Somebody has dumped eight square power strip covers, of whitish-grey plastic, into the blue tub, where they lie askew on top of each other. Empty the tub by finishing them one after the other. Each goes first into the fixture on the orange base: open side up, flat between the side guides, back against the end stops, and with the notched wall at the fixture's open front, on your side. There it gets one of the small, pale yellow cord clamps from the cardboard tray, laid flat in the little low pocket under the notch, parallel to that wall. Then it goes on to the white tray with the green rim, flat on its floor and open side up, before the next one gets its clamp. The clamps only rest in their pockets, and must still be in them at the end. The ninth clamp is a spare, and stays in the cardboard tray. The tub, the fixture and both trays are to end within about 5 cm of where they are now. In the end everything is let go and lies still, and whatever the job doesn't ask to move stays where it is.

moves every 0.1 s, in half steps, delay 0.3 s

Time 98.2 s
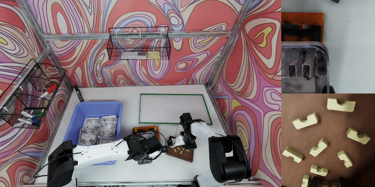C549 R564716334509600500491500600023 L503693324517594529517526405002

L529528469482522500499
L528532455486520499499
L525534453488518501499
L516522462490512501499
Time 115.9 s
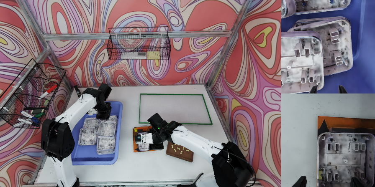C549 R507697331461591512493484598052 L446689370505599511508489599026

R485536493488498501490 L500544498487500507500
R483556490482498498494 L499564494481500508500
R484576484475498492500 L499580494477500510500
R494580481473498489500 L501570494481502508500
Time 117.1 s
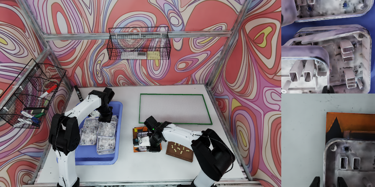C549 R506711328466594496491501600002 L445700369500600500508500600002

R503520494495500494500 L500518498
R503520492496500496498 L500516498
R503520490495502494498 L500516498
R503520486495502494498 L498494496502502500500
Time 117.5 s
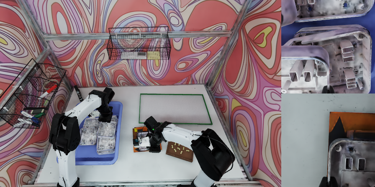C549 R506711328466594496491501600002 L445700369500600499508501600002

R504520483495500494498 L494470497508502497500
R504496481502502502498 L492434483512512495500
R504472479509502507498 L491398467513520493500
R508440479515502513498 L507366453507548493500
R511416485520506516498 L522352443497570494500
R532422519513520511498 L544378455496586496500
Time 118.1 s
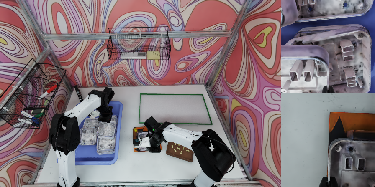C549 R506710327464593498491499600002 L445696368501600501512499599002

R557444546502534504498 L558412458496592498500
R583474584494552497498 L561456452492594505500
R592480611492562499498 L560480456495594507500
R593488621494564499498 L558488460499594508500
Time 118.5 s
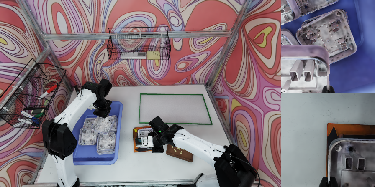C549 R509697329456589510498487599002 L450676366503600506544493590002

R595498623492566499498 L557484464505594510500
R599506619490566499498 L555484468507592511500
R601508618492568499498 L553484468509592511500
R603506618492570499498 L551486469509592513500
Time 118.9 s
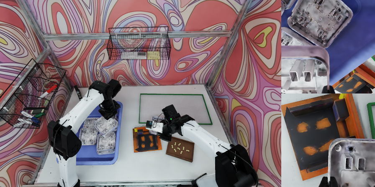C549 R524693347460589523531490595002 L460675359500600502579498561002

R603506620494570499498 L551488469510592515500
R605506622494572501498 L551488471510592515500
R607508622494572501498 L553486470512592515500
R609510620492572501498 L551486473510592515500
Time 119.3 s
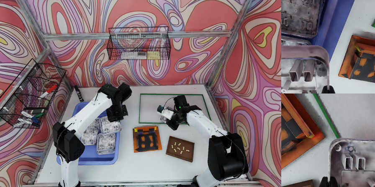C549 R539694366469590531561494579002 L469675354496600506598503520002

R611510617492572501498 L551484471510592515500
R610514611490574501498 L556486474510594515500
R611516603488574501498 L558486476510594515500
R611522601488574501498 L564488477511594511500
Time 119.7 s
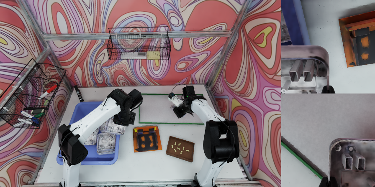C549 R555693386479590539584496554002 L478675348492599511596510475002

R611528601488574501498 L568490479515594507500
R607544600490568499498 L564498475513592505500
R602560596492564499498 L562508474511592505500
R575574567490544499498 L555532470503586514500
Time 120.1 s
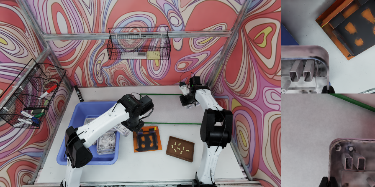C549 R571693406491590543597499523002 L488675342491598516574517435002

R550580539490528499498 L555550470498582518500
R529560511490516497498 L557570470494568519500
R519534504494510497498 L559586466489558515500
R517516504497508494498 L554576462489542507500
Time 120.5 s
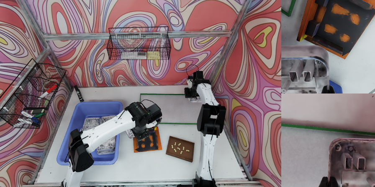C549 R581700420499590544600501502002 L495679337493598520544521412002

R517510506497508494498 L548562459488532499500
R517514504497508494498 L538546460487524495500
R517516504497508494498 L530540461488518497500
R512522499496506496498 L523524473492512497500
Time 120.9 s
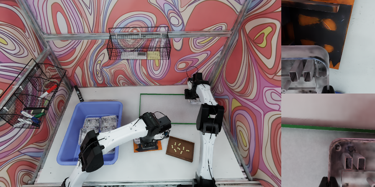C549 R582704420499591541600501500002 L503694330486598515514517403002

R510520499496504498498 L518512482493508495500
R506510501 L513502489495506494500
R504498502 L511496491497504492500
R502492502 L509496491497504494500
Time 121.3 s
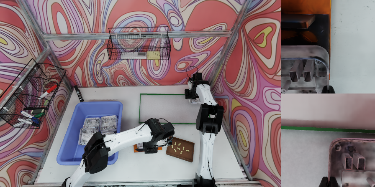C549 R584705421501592540600500497002 L505699327486598513508514401002

R502494500 L509496491497502494500
R500496498 L509494493497502494500
R500496498 L507494493
R498496498 L504492496
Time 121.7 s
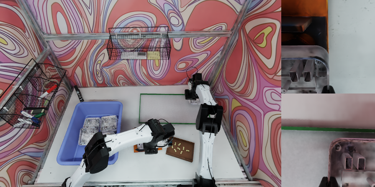C549 R584706421502592540600499496002 L506700326486598512507513401002

R498496498 L502492498
L500490500
R498496500 L500490502
L500490502
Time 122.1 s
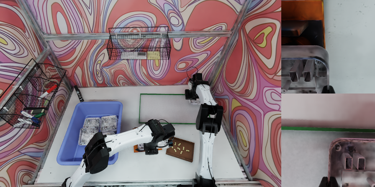C549 R584706421502592539600499496002 L507701325488599510507511401002

L500490502
R498496500 L500490502
R498496500 L500492502
R498496500 L500494502
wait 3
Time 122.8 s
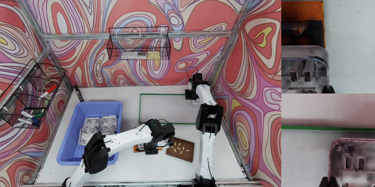C549 R584706421502592539600499496002 L507699326489599511507512401002

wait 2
R500516500498500500498 L498510500500500502500
R498536498492500501498 L498518500498500504500
R498546496490500501498 L504528502
R498558496488500501498 L513538505500500502500
R497564494488500501498 L531536509501502494500
R497564492488500501498 L547536511503502486500
R497550494490500501498 L538530518502500482500
R497542494492500501498 L527524523500496478500
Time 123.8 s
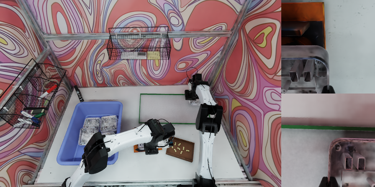C549 R584709420502593537600499496002 L508699326490599512507512401002

R497542494492500501517 L510526515494498481500
R498542496492500501517 L501516508492500479500
R498534496492500501512 L487522509489500487500
R498528498494500501500 L475538509484500500500
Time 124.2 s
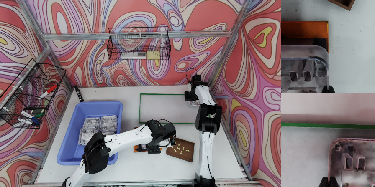C549 R584710420502593537600500496005 L511703327498599512508512401002

R498498500500500500500 L470534519483498508500
R500468504506498499500 L461532528485496514500
R497436506512494497500 L465532532491494515500
R495406511518488496500 L479536530497494510500
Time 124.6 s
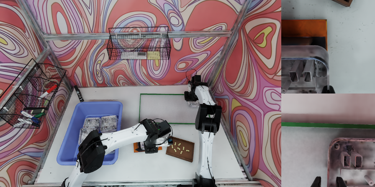C549 R584712420502593536600500496017 L510703328504600506507506400002

R480406486515468492506 L489536515497498508514
R467422457507448491506 L495534507497498508508
R451456415495426488500 L496534498493500509516
R443482393487414489500 L495536488489500509510
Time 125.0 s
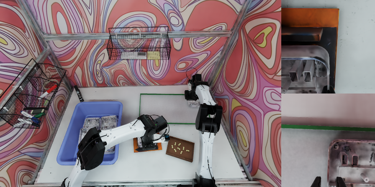C549 R584705421502591540600498500019 L506703331502600504510504401004

R437498380482408486500 L495536490491500509507
R435498378484406484500 L495534494493500507500
R429496375486406483500 L500510498496500500500
R427492375486404481500 L502484500500498496500
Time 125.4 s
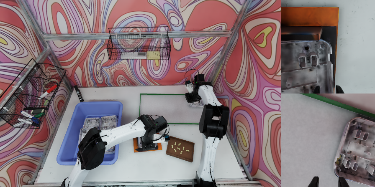C549 R579701405495594533594493533022 L506703331501600504510504401020

R429492375488406481500 L496450500503490490500
R435496376490408479500 L490414501506482483500
R439500372491410475500 L453394509506456479492
R443502375493410473500 L415396517504434481492
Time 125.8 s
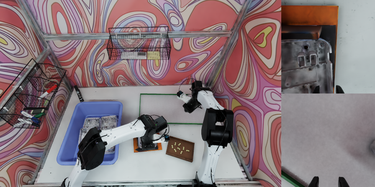C549 R570700385491597523570490571022 L506702331501600504510504401020

R443500379497410472500 L376424523499416486500
R448502381499412472500 L362450526497408488500
R448504383503414472500 L356468523497408490500
R448508383505416471500 L355472521499408492500
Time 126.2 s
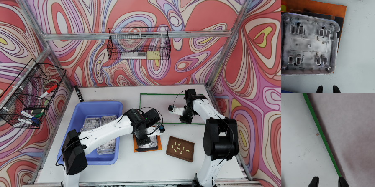C549 R560701365494599515531487594022 L496682333513598512534507406013

R446518387508420475500 L357470521501410492500
R448528389508424477500 L357468521503410494500
R460536404504442483500 L355470521505410493500
R471536416499456488500 L353470521506412495500
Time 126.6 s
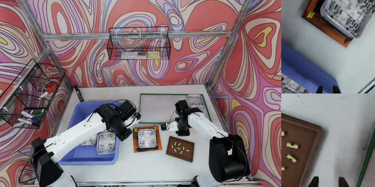C549 R550701345499598518487482597022 L471673336513598518572503431013

R489524451497476492500 L358472523508414497500
R498514476497488494500 L364472524508418499500
R503506490497494494500 L394482521506436499500
R503506490498496496500 L418490520504452500500
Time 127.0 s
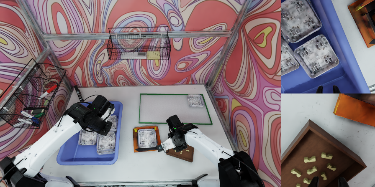C549 R544706331499598519461482590022 L447664339508595529595501470013

R503506486496496496500 L455500517502474502500
R505506485494496497500 L479504514500486502500
R505506485494496497500 L493506511500492502500
R505504487496496496500 L495504511500494502500
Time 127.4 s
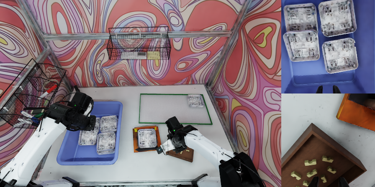C549 R543706332499598521460480590022 L434661341501594533600500496013

R503504488 L495504513500494502500
R503502492 L495504513500494502500
R502500496 L495504513
L497504510
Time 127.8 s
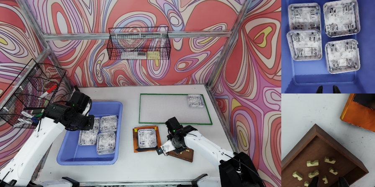C549 R544707331500598520458482589022 L432661341500594533600501498013

L499504510
L501502508
L501498506
L500498504
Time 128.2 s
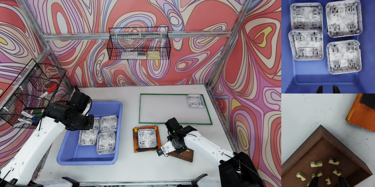C549 R544707330501598519458483589022 L432661342498595533600502501013

hold
hold
hold
hold
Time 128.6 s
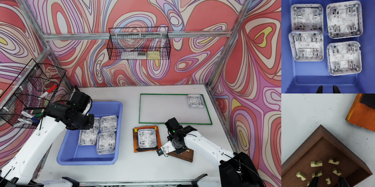C549 R544707330501598519458483589022 L432661343498594533600501501013

R502512498494502497500
R505526493487502495500
R507538487481502492500
R509542485477502490500
R509538485479502490500
R509534487481502492500
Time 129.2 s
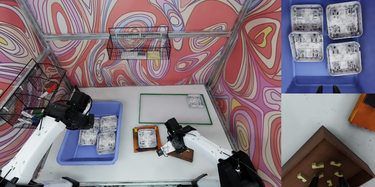C549 R544709330502599516457486589022 L432661343498594533600501501013

R505520493487502495500
R502510498494502497500
R500504502
hold
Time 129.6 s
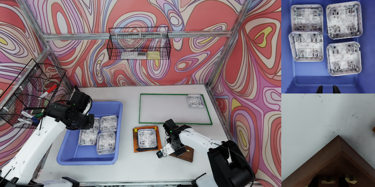C549 R546715327507600505457499590022 L432661343498594533600501501013

hold
hold
hold
hold
hold
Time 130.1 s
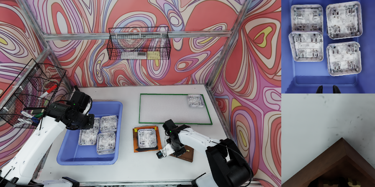C549 R546716326508600504457500590022 L432661343498594533600501501013

hold
hold
hold
R502504498
